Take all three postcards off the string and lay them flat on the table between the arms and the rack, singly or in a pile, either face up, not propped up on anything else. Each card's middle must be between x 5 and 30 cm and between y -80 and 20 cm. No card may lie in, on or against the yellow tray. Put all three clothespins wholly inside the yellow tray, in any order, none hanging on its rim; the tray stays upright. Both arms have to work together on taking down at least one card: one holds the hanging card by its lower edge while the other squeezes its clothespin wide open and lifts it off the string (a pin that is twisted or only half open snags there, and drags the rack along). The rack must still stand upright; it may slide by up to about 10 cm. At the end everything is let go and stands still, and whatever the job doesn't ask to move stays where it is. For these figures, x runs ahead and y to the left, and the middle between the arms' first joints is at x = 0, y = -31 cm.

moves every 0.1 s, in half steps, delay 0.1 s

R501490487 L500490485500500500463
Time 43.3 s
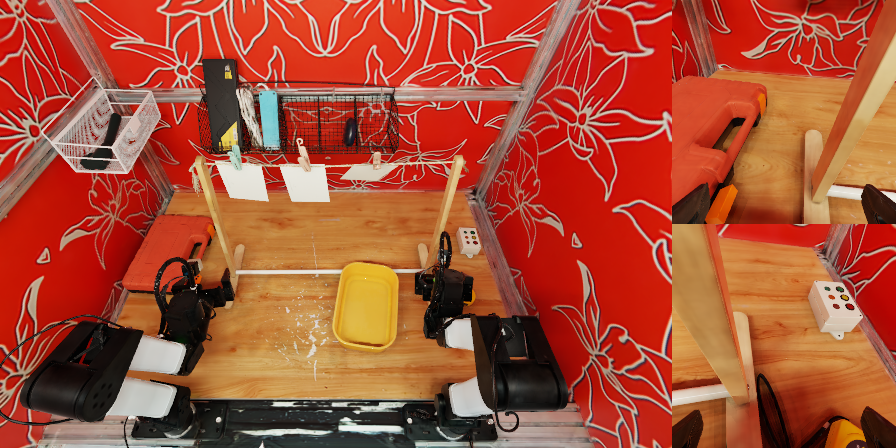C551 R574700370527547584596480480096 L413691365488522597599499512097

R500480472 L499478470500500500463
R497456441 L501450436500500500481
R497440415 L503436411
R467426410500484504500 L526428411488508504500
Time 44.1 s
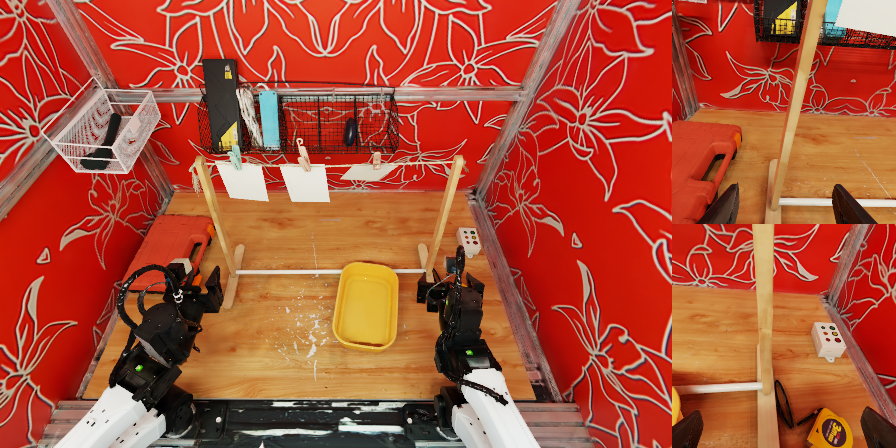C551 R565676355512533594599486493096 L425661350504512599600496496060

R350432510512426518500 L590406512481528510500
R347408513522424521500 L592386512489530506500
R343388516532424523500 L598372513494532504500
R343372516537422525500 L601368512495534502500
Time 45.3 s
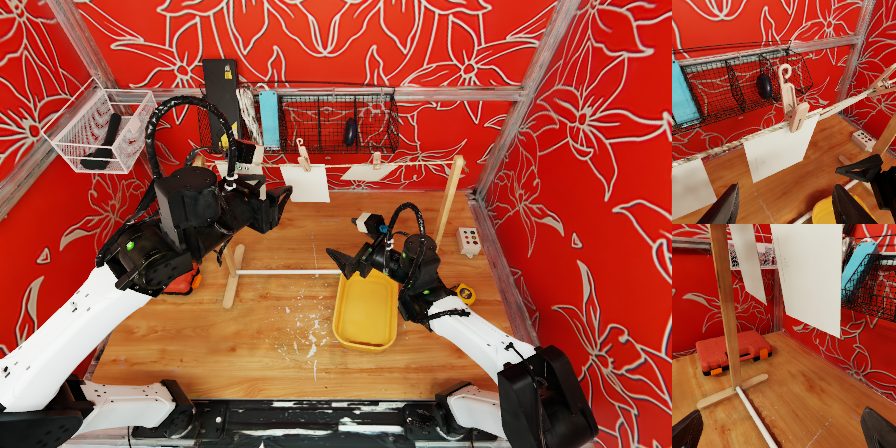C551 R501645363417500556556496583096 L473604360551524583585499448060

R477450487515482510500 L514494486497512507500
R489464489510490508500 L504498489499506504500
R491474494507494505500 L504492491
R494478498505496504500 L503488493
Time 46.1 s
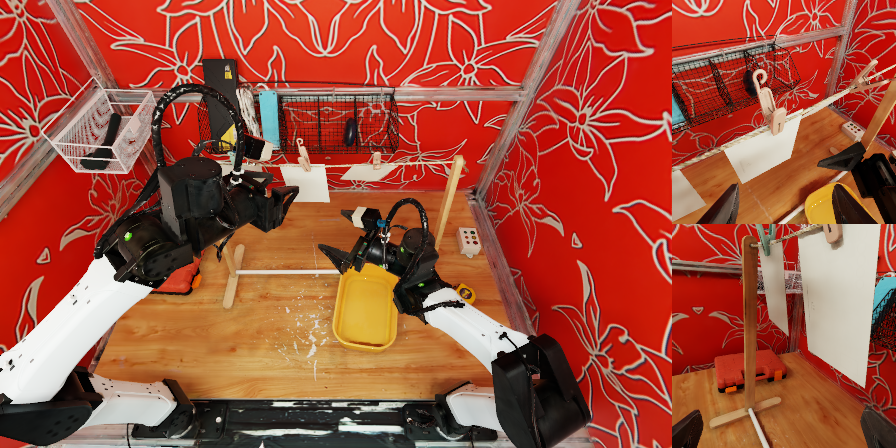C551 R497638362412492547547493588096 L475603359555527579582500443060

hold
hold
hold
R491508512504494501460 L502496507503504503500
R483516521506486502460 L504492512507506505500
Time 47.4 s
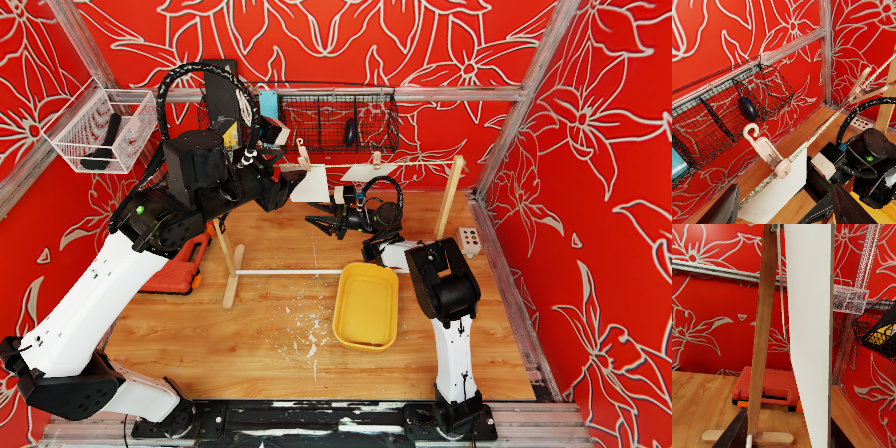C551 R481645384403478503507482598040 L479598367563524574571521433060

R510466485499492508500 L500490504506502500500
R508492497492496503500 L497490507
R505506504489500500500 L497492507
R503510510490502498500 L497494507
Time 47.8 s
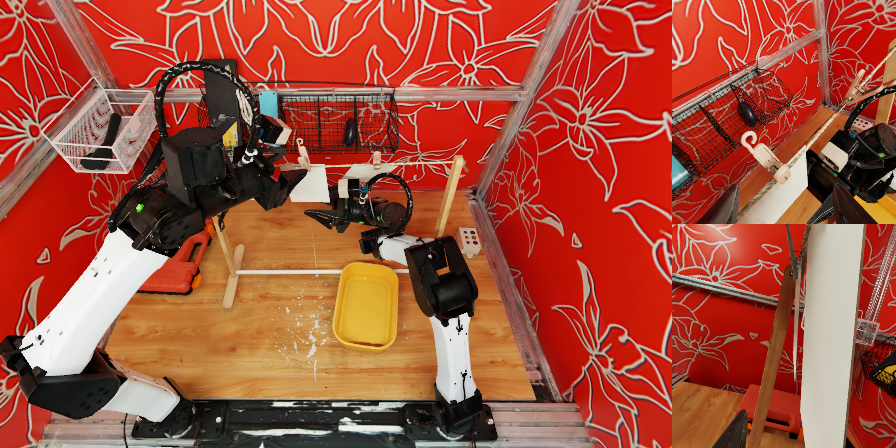C551 R482638380404473495502476597040 L480598367564524573569524431060

R504510512490502498500 L497496507
R504512512490502498500 L497498507
R504512512492502499500 L500500506
R504510512492502499500 L500502504
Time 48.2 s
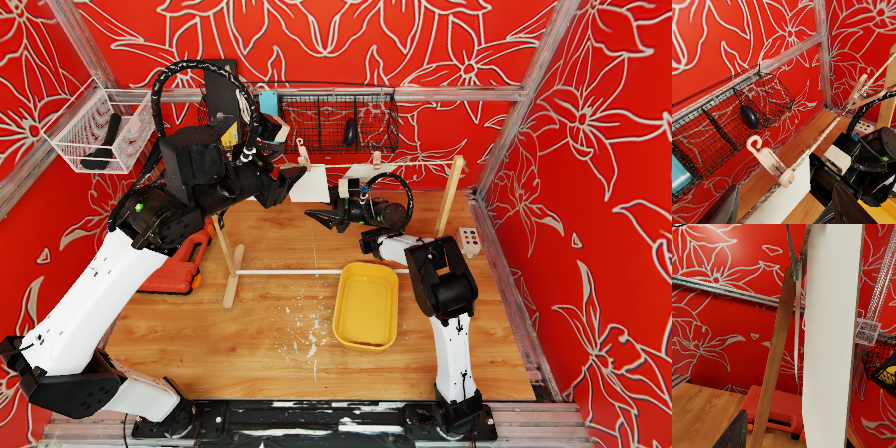C551 R482637380404472495502477597040 L479597368564522573569524432060

R503510510494502500500
R501510509494502500500
R500508506
R500506504
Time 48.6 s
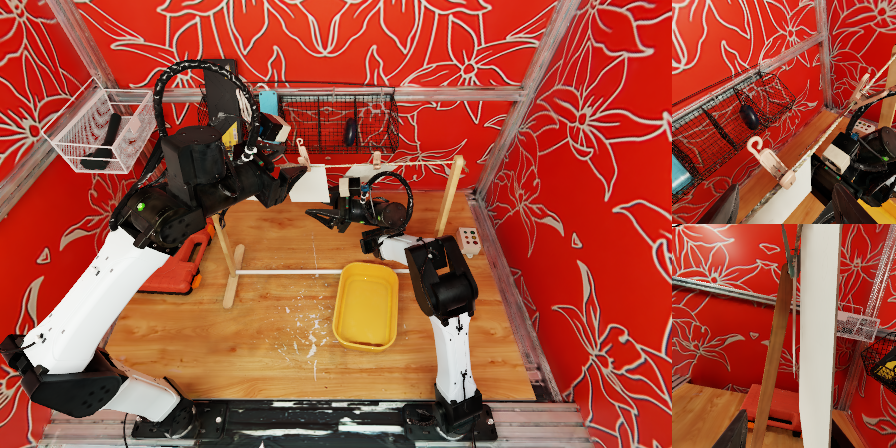C551 R482638381404473496502479598040 L479597368564522573569524432060

hold
hold
hold
R502500501497502501460 L507500509500504500500
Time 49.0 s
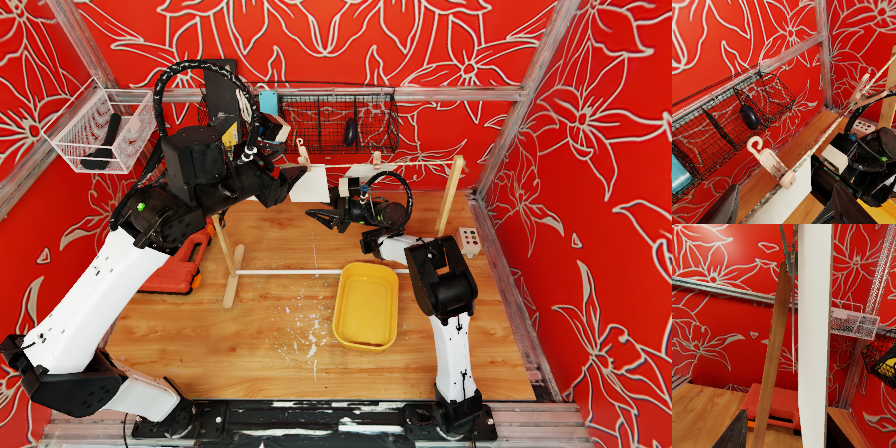C551 R482639381404473496502480598040 L479597368564522573569524432060

R502500501494504500460 L513502520499506502500
R501502498491504501484 L522504532500516504500
R500502489493500497500 L527508536499522508500
R501502487491498496500 L523514524499534513500
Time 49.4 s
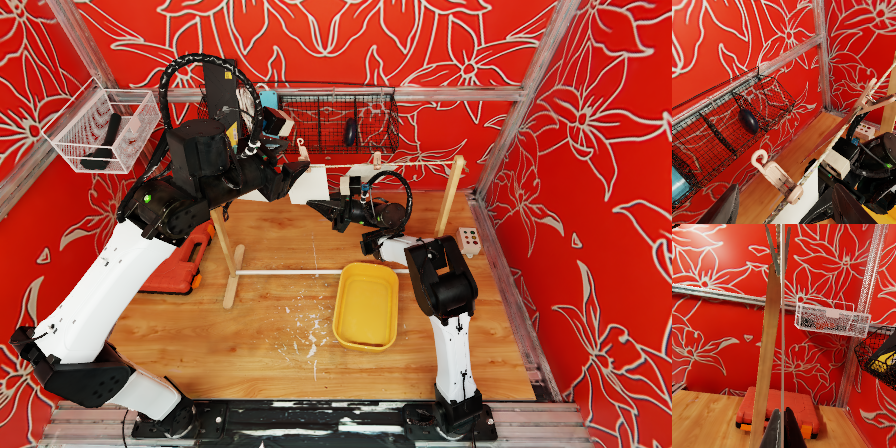C551 R483639383404471501505484599001 L481597373566522571567525430060

R500502489490498494500 L519516507498544516500
R500500489491498494500 L514520491497548518500
R499500491493498495500 L514520482495548517500
R498500493495498496500 L516524476492538514500
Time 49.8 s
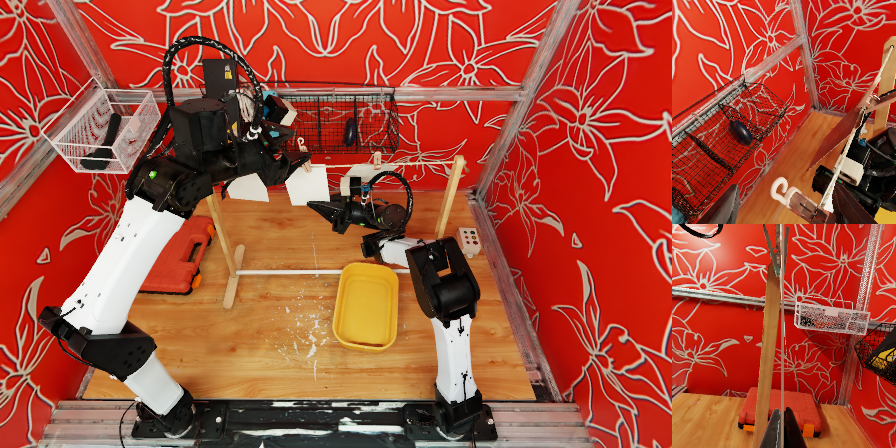C551 R483639382404471502506487599001 L482596378576524560554529421060

R498500493495498496500 L514528475491526512500
R498500493497498497500 L511528478490516509500
R498500495 L507522483491508505500
R498500495 L504516489494506504500
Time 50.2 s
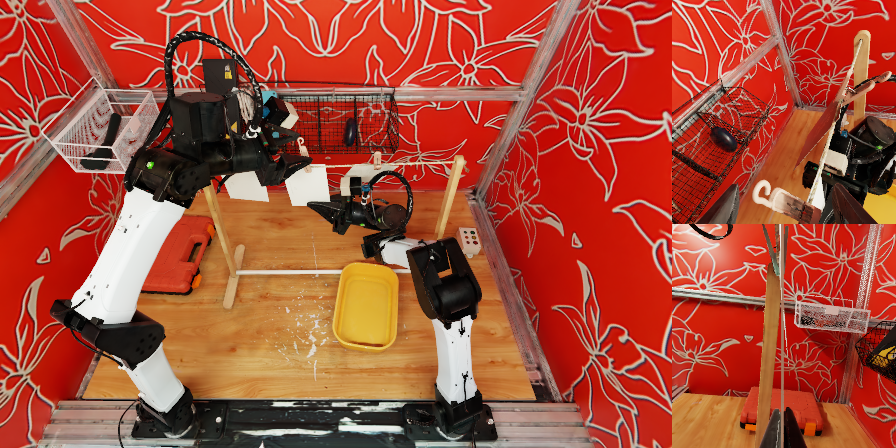C551 R483639382404471502506488599001 L483597376581528551543530415060

R498500495 L503516493494504504500
R498500495 L502514494495502502500
R497498497 L503510497
L503506499
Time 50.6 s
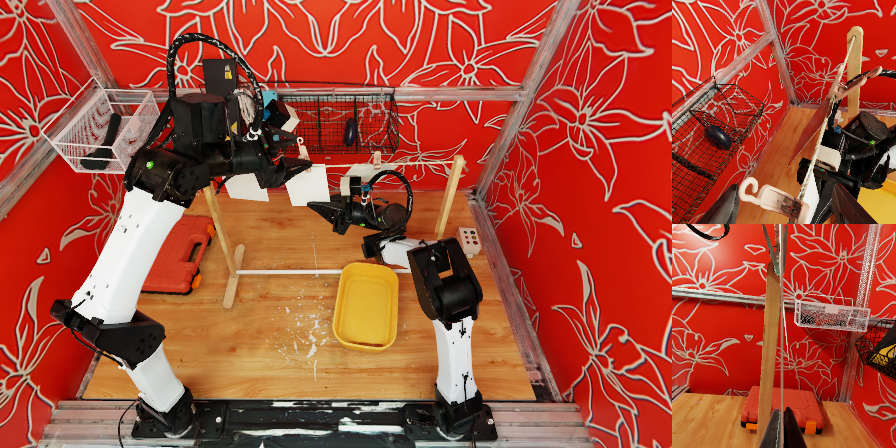C551 R483639382404472503506488599001 L483598375582530549541529414060

L503506499
L502506501
L500504500
hold
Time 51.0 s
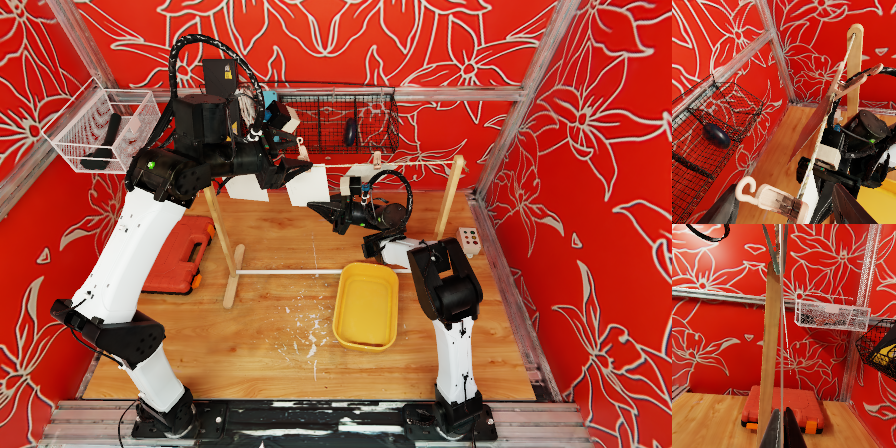C551 R483639381404472503506489599001 L483599376582530549541529413060

hold
L501494498
L499494497
L498494499
L498494499
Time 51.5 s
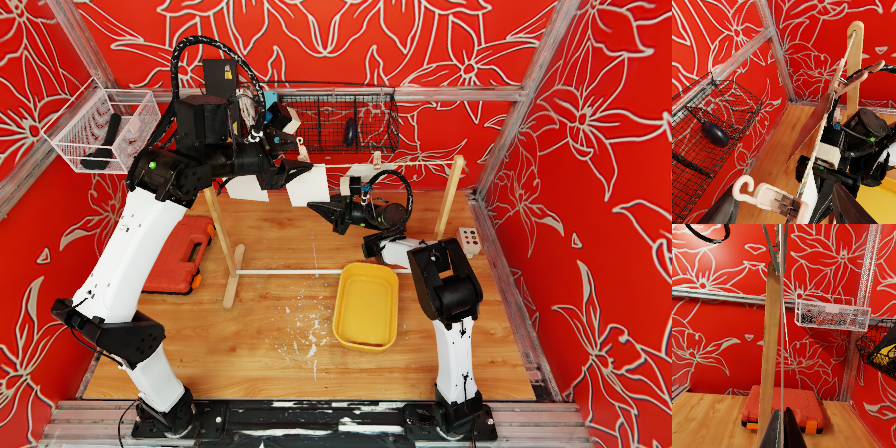C551 R483639381404472502506489599001 L484600376582531548541528413060

L498492499
L499492497
L498494495503500499460
L497496490503500499460
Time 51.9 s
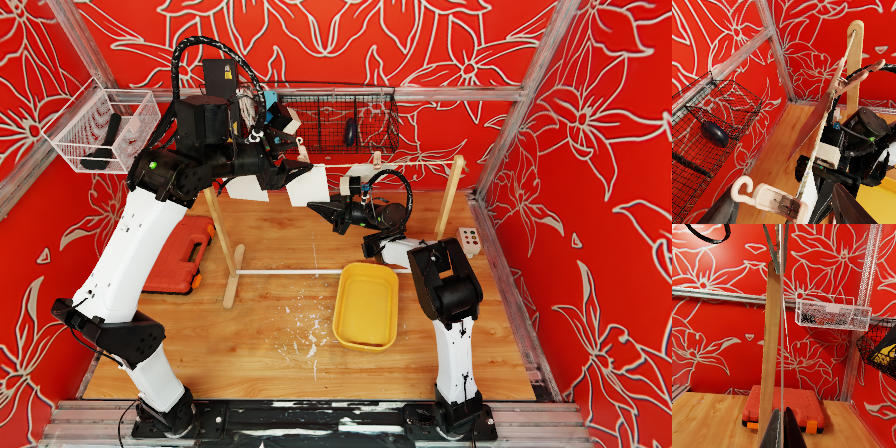C551 R483639381404473502505489599001 L484600376582531549541528413050

L498498488500500500472
R503494499 L498498495500500500490
R504492500505502504500 L501498498500500500491
R504492501505502504500 L501498498500500500492
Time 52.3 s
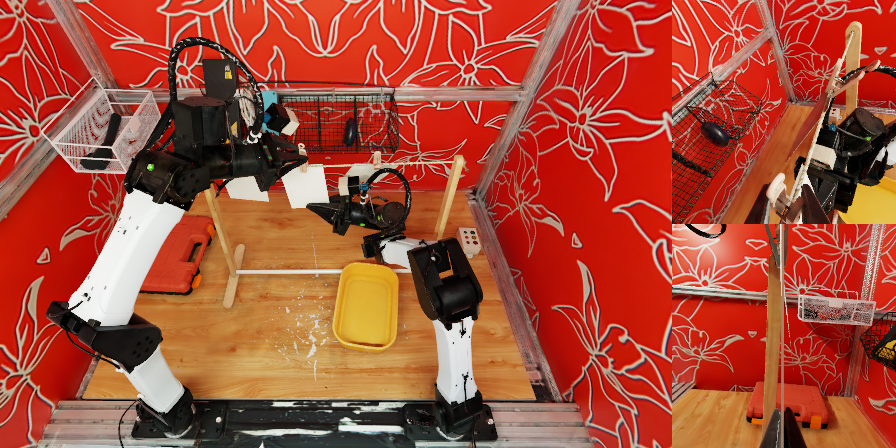C551 R483640381403474501504491599001 L483600375582531549541528413021

R502492501 L501498498500500500492
R502492501
R501494503
R501496503
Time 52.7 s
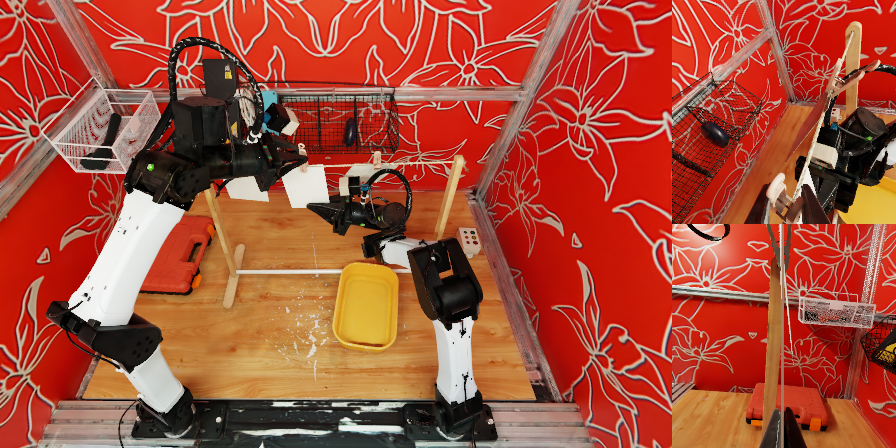C551 R483640381404474501504490599001 L483600375582531549541528413021

R501496503
hold
hold
hold
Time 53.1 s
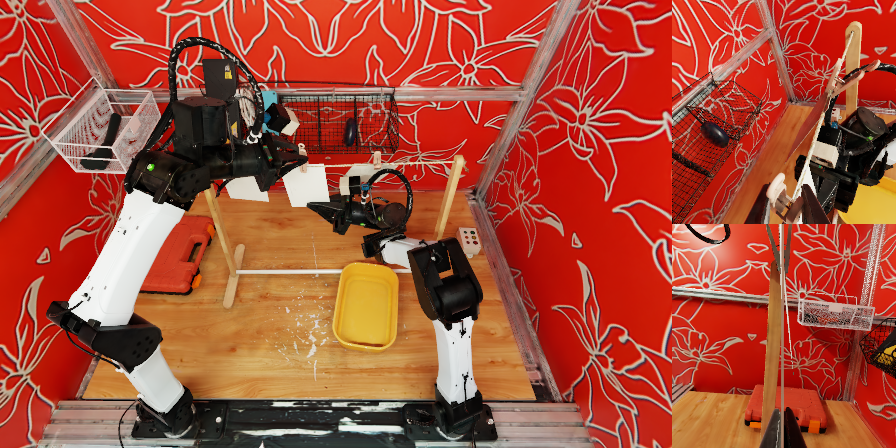C551 R483639381404473501504489599001 L483600375582531549541529413021

hold
R499508502501502498500 L500488496
R499514504 L498478493501500498490
R500526504498502493500 L500468489500502496490
R500538506497502490500 L505474493496502494490
R500544506495502490500 L509488499491504496490
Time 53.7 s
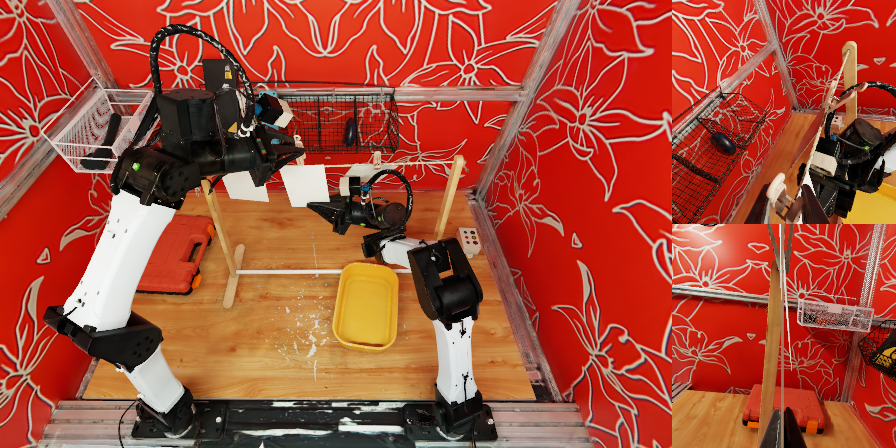C551 R483639381404473501505487599001 L482592372583526550542531415021

R502548507494500489500 L510498502488504497490
R502546505491500490500 L511514504489504500490
R501544503489498489500 L510526506488504502490
R501542503488498491500 L510530508488504504490
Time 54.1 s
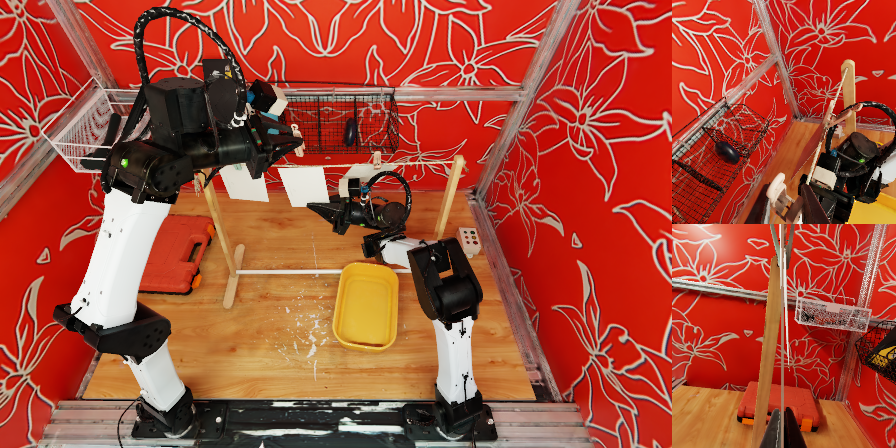C551 R483640382403474502506484599001 L482587371583523550543530415021

R501540503488498491500 L510528508490504503490
R501538503488498491500 L509524510492504503490
R502538501488498491500 L509524510493504502490
R502532501490498492500 L508522512493502502490
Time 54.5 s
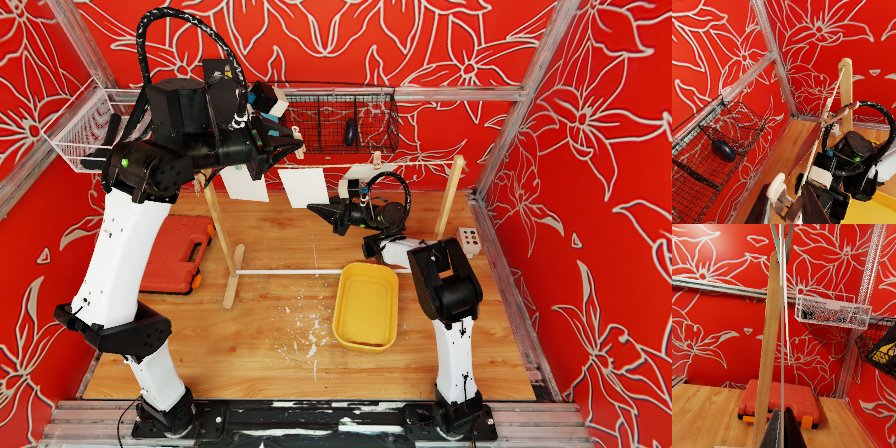C551 R483642382403475502506485599001 L482588370584524549542529414021

R502522501493498495500 L505518509
R500510500 L503508508
L500504504
hold
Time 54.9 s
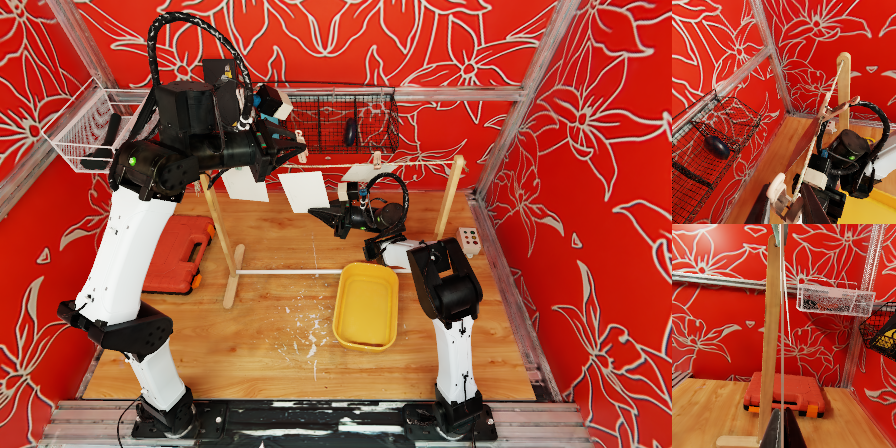C551 R483645382402478502505489599001 L483590371584526547541527413021

hold
hold
R501502487492502499500 L500498485499500502490
R501506477486504497500 L499496470499498504490
R500510451470510495500 L500496435493496508490
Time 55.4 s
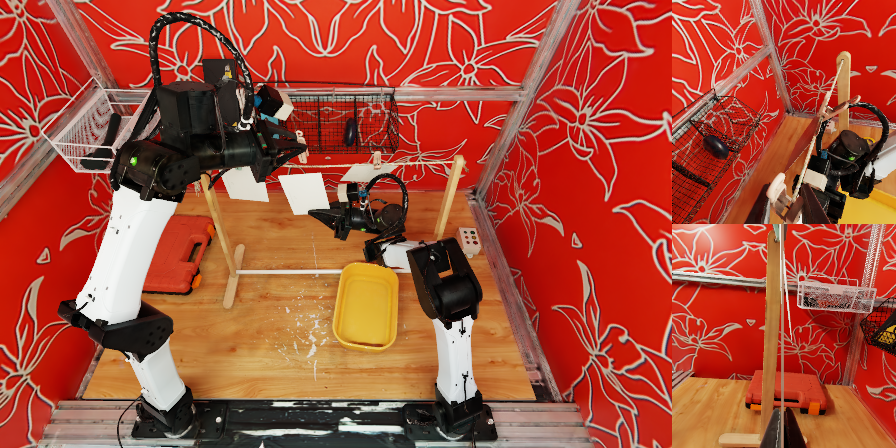C551 R483648381402480503505493600001 L484591371584527547541526412021

R501490427464518494500 L497496404489492513490
R497478404455524493500 L504526396484488519490
R490482399450528491500 L509554405480482522490
R480510408441530487500 L517590446480478524490
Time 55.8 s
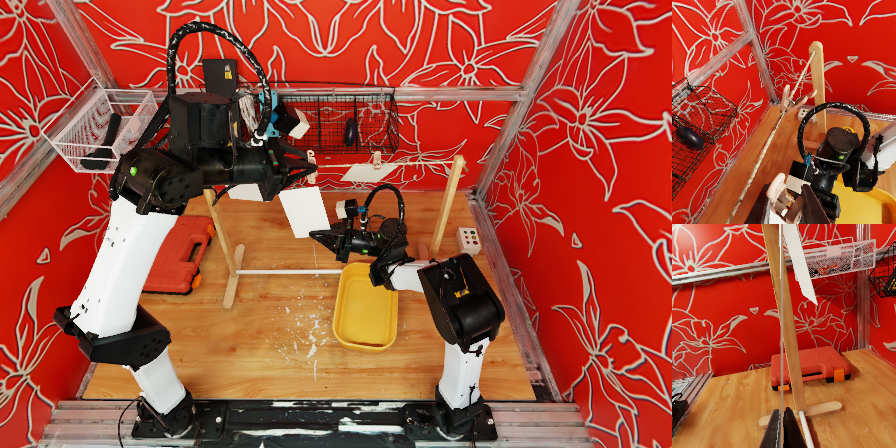C551 R483654368402488513511518598001 L489595358583536543537522410021

R470540417431534484500 L525612491479476526490
R453564428423536483500 L534622524480474524490
R444578431421538482500 L540618535483474521490
R434582438421540482500 L547616534486476520490
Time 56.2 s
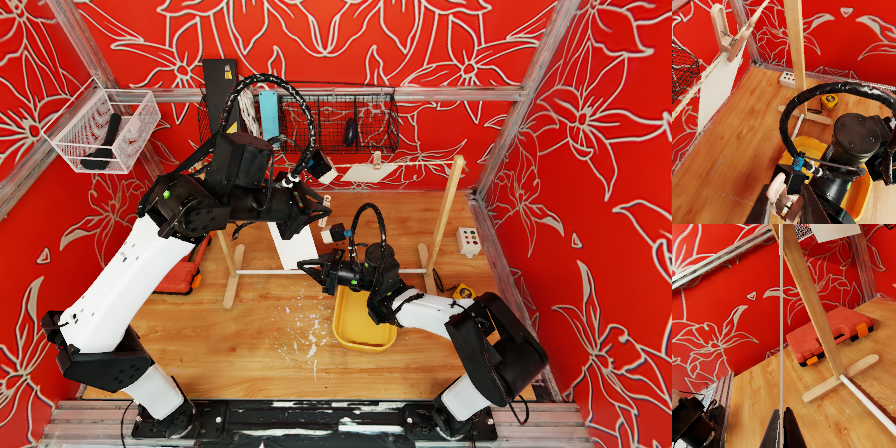C551 R476660350403504524523548585001 L495614352573555541540514409021

R432584443423542483500 L555618530486480520490
R431578447425544483500 L557622531484480519490
R429578451424546485500 L557626531483478521490
R422578452424546485500 L559634530482478523490
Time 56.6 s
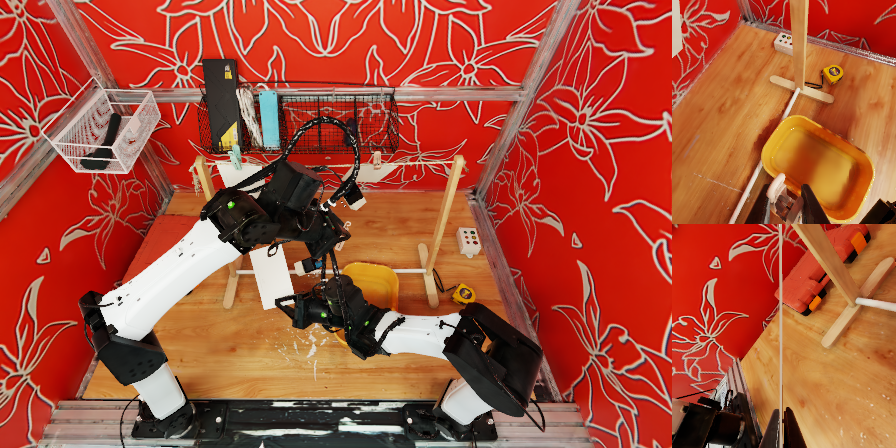C551 R463677334409529529541572556001 L505636354563568537544508410021

R416570452427546489500 L563640527480480524490
R427570456436542492500 L557644525480480524490
R437574462444538495500 L549642523482480523490
R463576479460532499500 L538624524487482516490
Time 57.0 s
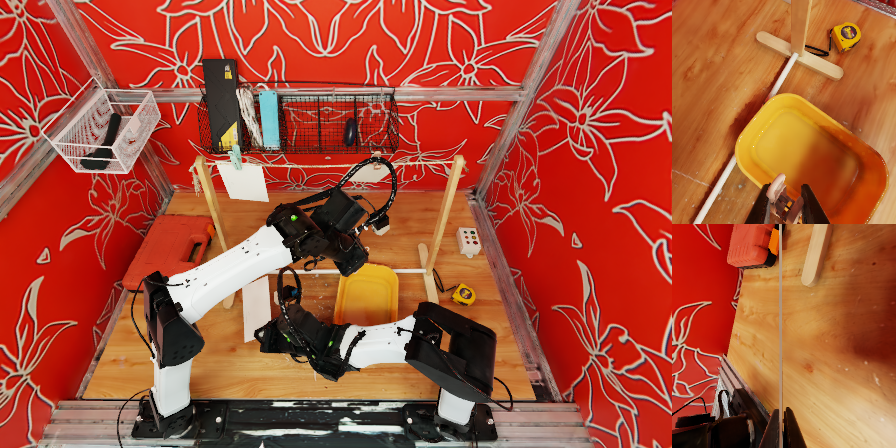C551 R451694322419551528557579521001 L515663356548582530549503413021

R476570490473524504500 L531610525491484512490
R482546502486518509500 L521604523494486510490
R480522503494512515500 L511614521494488510490
R478496502500508517500 L500624515492490514490
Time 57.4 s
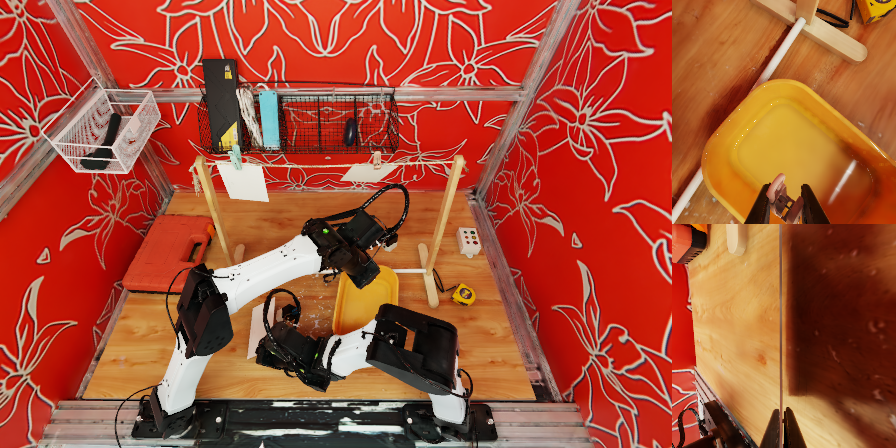C551 R449710319426561528564577501001 L520683358541588525554499416021

R482488502501506513500 L497626514492492514490
R487486499501504509500 L499602514496492511490
R490486498502502507500 L499578514499494508490
R490488498502502507500 L498540510500496504490
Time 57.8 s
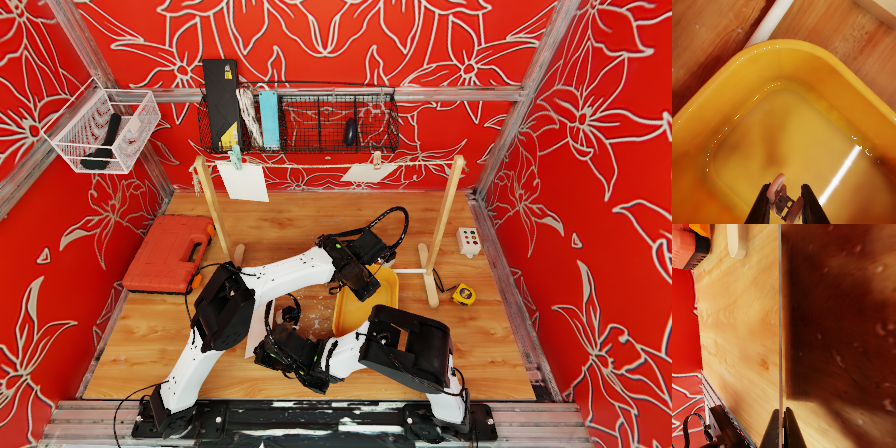C551 R448711320424559529561579500001 L520702358534592521556498417021

R492488499502502507500 L496516509
R491488501502502507500 L495506507
R493488502502502505500 L493506506
R495490502 L491506505
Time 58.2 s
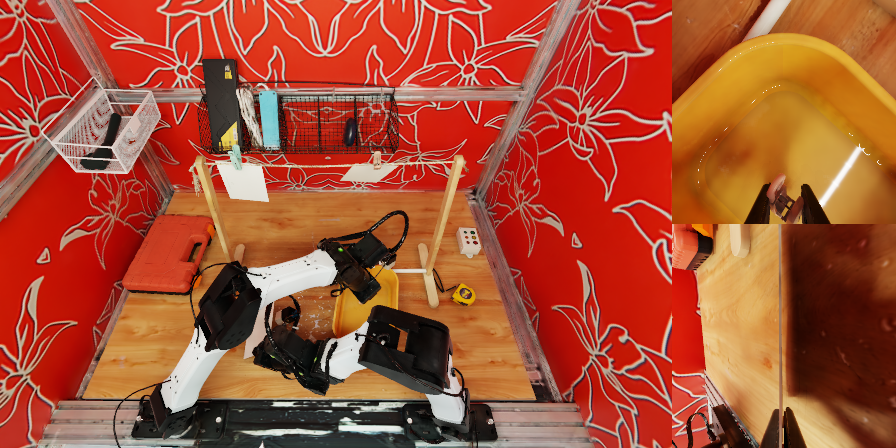C551 R448711319424557529560580499001 L521705359534591521557497418021

R497494501 L492508503
R497496501 L492506503
R497496501 L492506503
L493504502
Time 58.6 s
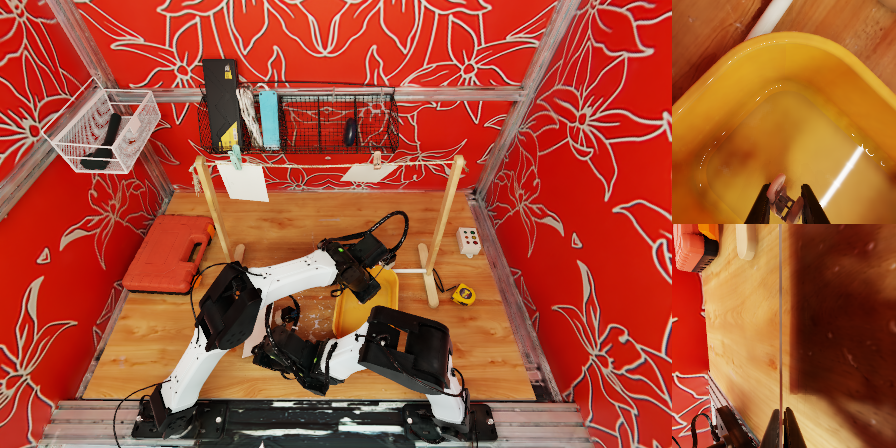C551 R447710319423556530559581499001 L521705359534592522557498418021

L496502500
hold
hold
hold
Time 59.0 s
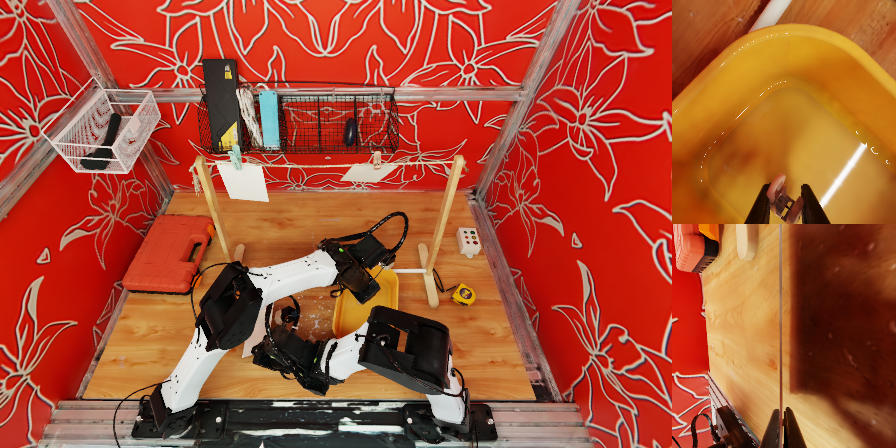C551 R447710319423556530559581499001 L520706359532592522558499418021

hold
hold
R500498500500498500522 L501498503501500498530
R500498500500498500522 L501498503501500498530
R500498500500498500515 L501498503501500498519
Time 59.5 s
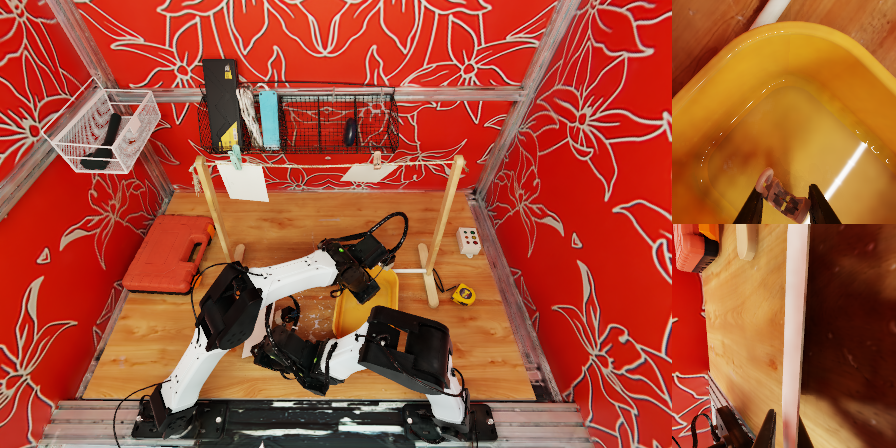C551 R447710319423556530559581499014 L520706359532592522558499418040

hold
hold
hold
hold
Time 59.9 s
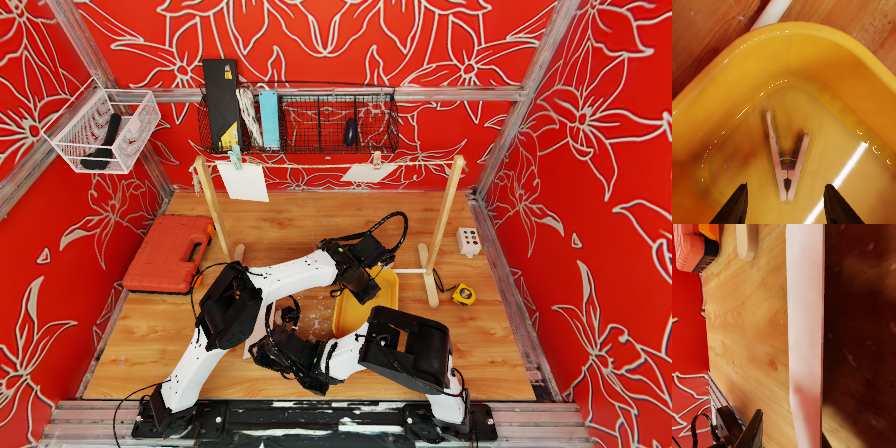C551 R447710319423556530559581499021 L520706359532592522558499418049

hold
hold
hold
hold
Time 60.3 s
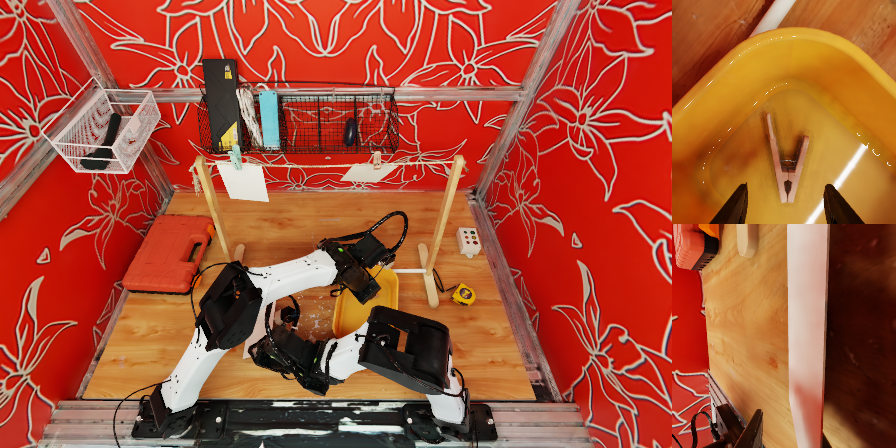C551 R447710319423556529559581500021 L520705360533592522558499418049

hold
hold
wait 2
R509496495 L501482498500500500510
R519496490 L501466498502500501510
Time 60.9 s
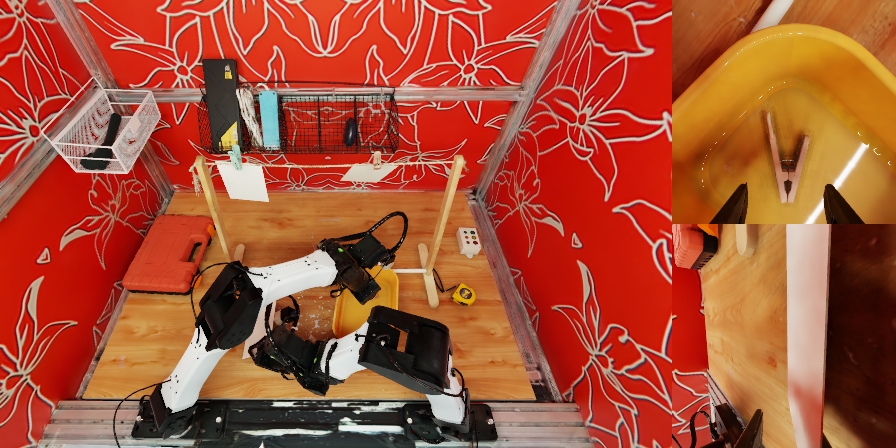C551 R447710319423557529559581500021 L520706360533592522558499418052

R540492481 L498424499502500501506
R559488476 L497384501
R561468470 L476348501510496491500
R557450471502502507500 L446336494513494488500
